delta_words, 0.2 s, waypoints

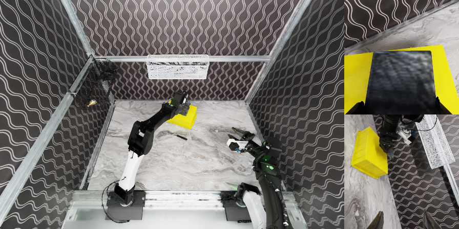R 311 641 391, -55 15 82, 28 -89 35, 44. L 65 759 670, 29 68 67, 89 7 -45, 75. Camera 902, 0 78 62, 100 0 0

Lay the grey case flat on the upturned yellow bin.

R tipaway 0 open 1 L up 1 away 4 tipaway 1 close 11
